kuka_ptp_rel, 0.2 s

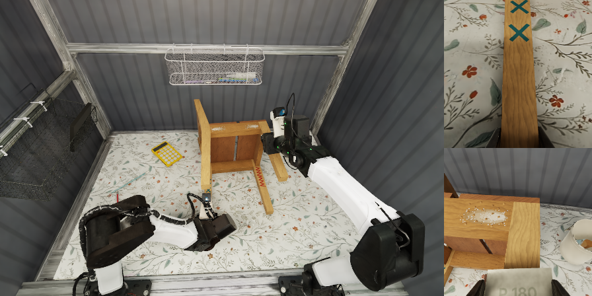R joints 14 81 70 -19 2 1, 427 -203 277, 85 18 -50, 21 -98 -1, 54. L joints -66 107 47 -5 -45 -56, 253 29 21, 77 1 -64, 1 -100 0, 28. Camera -121 -5 805, 68 -3 -73, -2 -100 2

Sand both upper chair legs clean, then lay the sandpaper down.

R: PTP_REL {A1 -0.35, A2 4.27, A3 3.69, A4 0.76, A5 -0.24, A6 -0.13}
R: GRIP(49.9)
L: GRIP(18.8)
